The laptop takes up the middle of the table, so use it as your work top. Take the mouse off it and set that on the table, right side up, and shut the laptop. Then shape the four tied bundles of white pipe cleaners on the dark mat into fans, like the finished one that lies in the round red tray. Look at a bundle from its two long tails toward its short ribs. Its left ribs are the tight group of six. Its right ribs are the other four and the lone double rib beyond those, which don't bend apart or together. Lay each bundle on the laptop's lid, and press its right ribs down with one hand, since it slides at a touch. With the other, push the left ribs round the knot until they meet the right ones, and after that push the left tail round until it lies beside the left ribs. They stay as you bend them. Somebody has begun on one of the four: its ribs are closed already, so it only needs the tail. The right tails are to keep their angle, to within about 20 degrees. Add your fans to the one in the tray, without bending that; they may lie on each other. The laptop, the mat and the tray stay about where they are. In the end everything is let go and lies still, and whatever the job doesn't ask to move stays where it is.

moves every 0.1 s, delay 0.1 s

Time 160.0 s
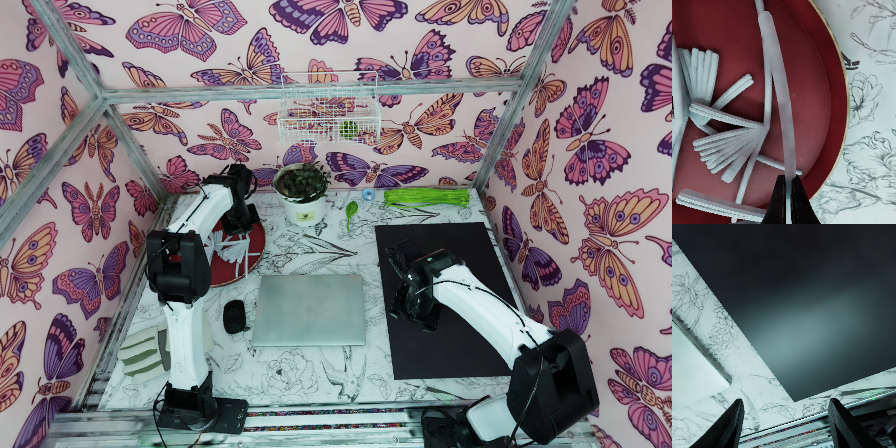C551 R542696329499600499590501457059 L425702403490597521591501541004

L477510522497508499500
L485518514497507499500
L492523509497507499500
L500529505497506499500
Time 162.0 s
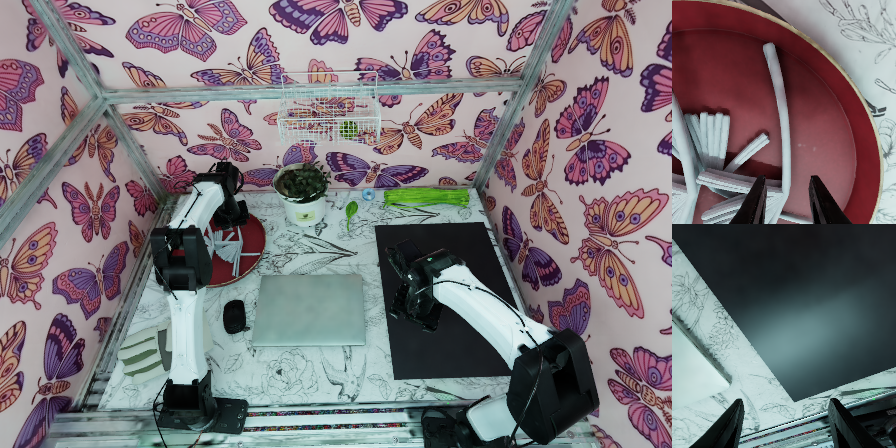C551 R542696329499600499590501457059 L416709410492597521594501534037

L499455474521500507516
L501450489527500507509
L502452500527500507500
L501462506523500506500
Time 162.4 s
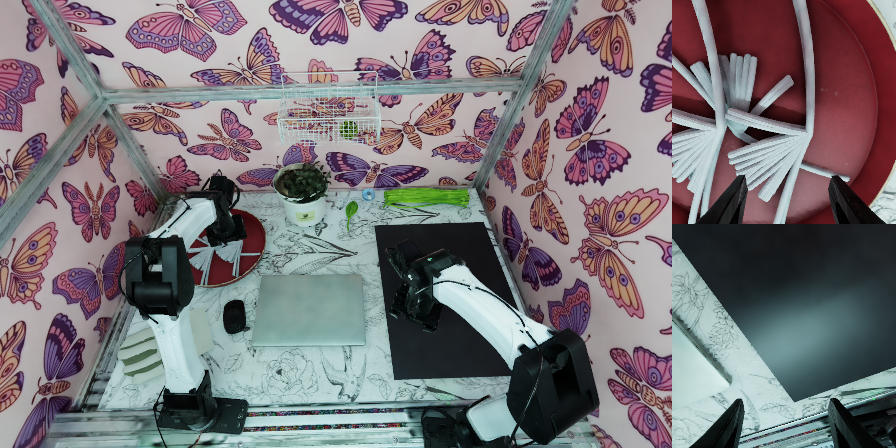C551 R542696329499600499590501457059 L415703396487595530594502533059

L501471505518499505500
L500477505514499504500
L500476503513499504500
L501474503514500504500
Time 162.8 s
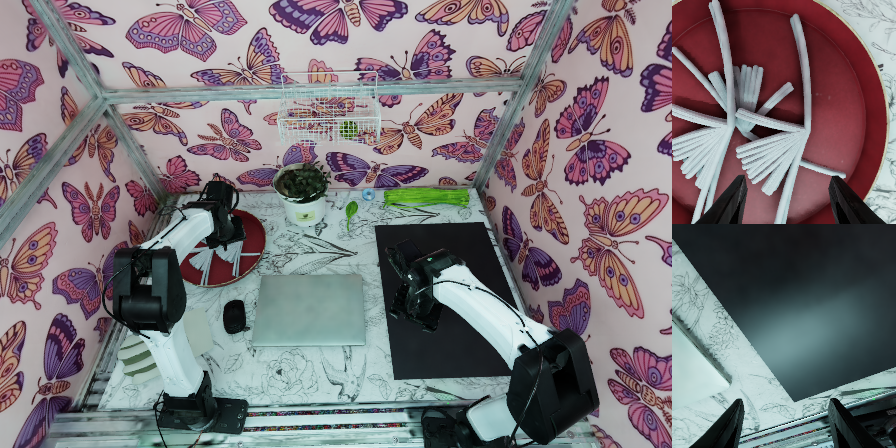C551 R542696329499600499590501457059 L415701395484590540594502533059

L502472500515500504500
L502472500516500504500
L501472501516500504500
L501474505514500504500
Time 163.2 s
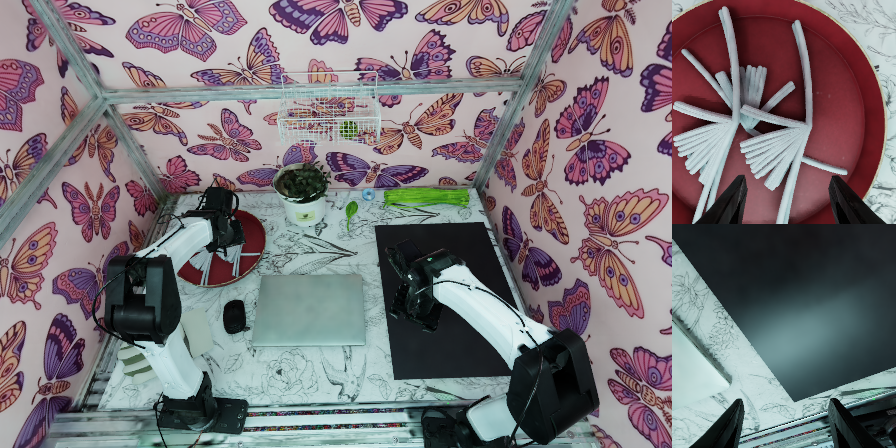C551 R542696329499600499590501457059 L415699393482587546594502533059

L501476507511500503500
L501477508509500502500
L501479506508500502500
L501480505507500502500
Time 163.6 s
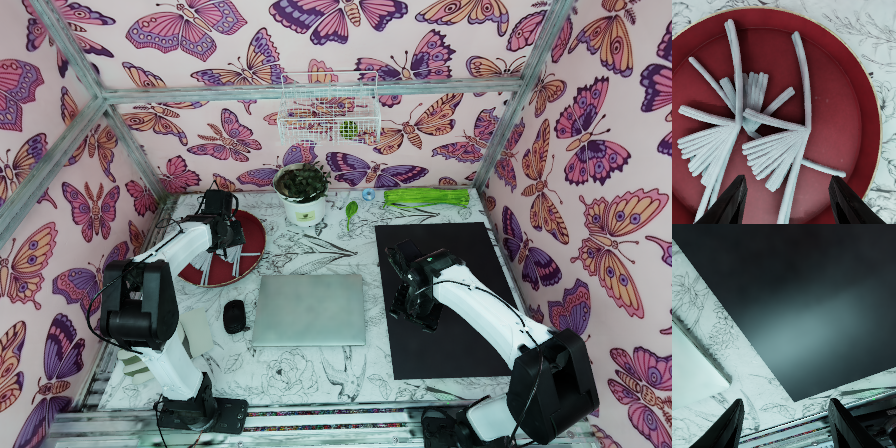C551 R542696329499600499590501457059 L415698393481584550594501534059

L501480505507500502500
L502482504506500501500
L501488502504500501500
L500495501
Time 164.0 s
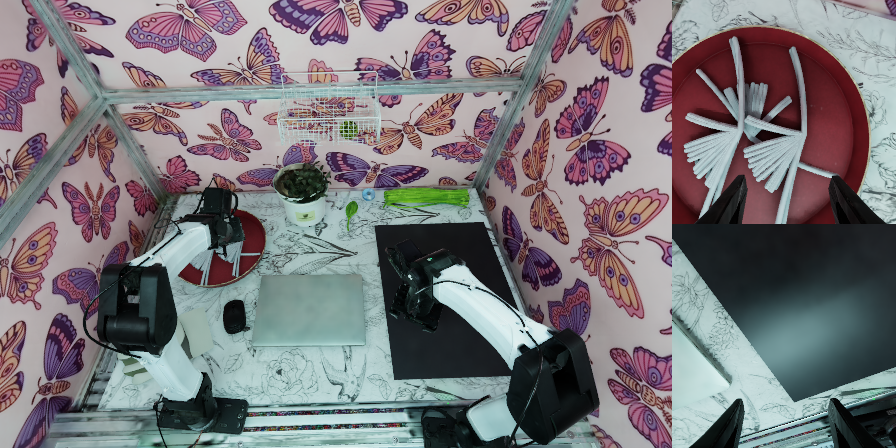C551 R542696329499600499590501457060 L416694394480581555594501533059

hold
L500502499
L500502499
L501502500
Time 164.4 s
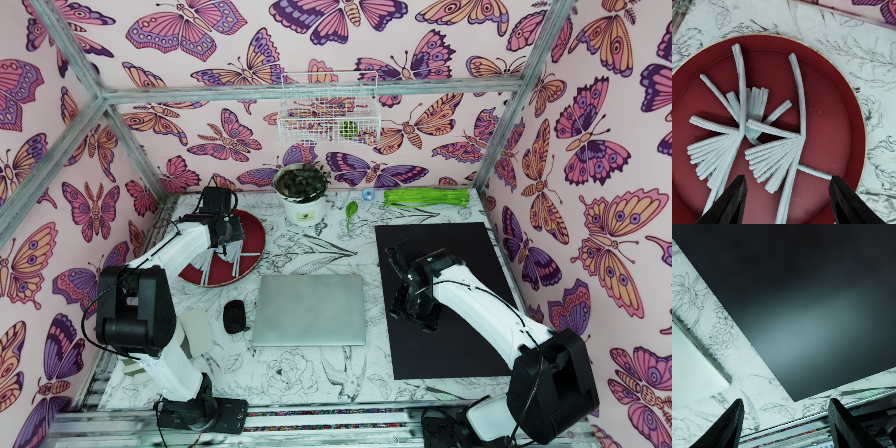C551 R542696329499600499590501457060 L415693395479580556594501534059

L500502500
L500502499
L500502499
L500502500
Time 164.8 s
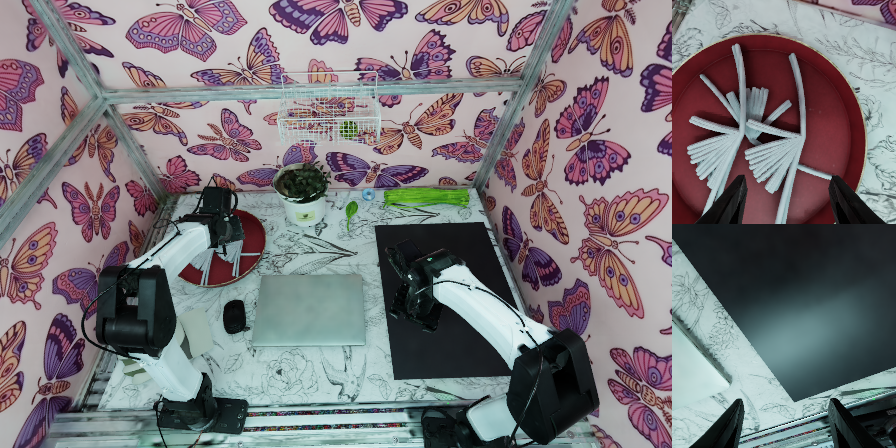C551 R542696329499600499590501457060 L416693395479580556594501534059

L500502500
L500502500
L500502500
L500502500
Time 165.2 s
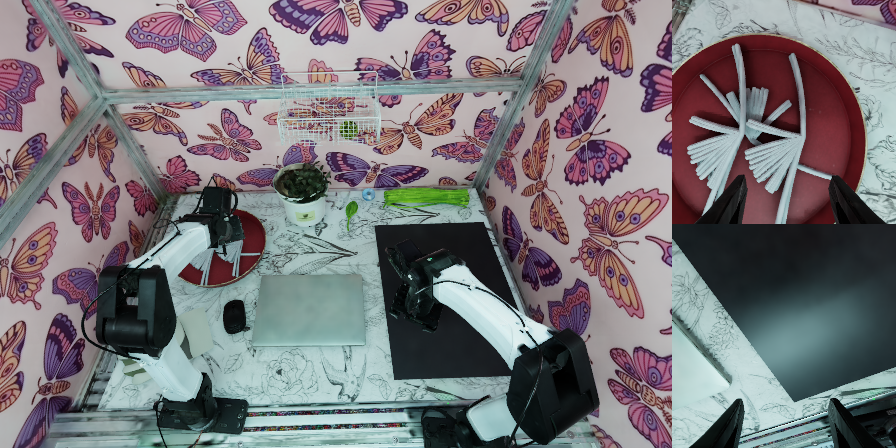C551 R542696329499600499590501457060 L416693395479580556594501534059

hold
L500502499
hold
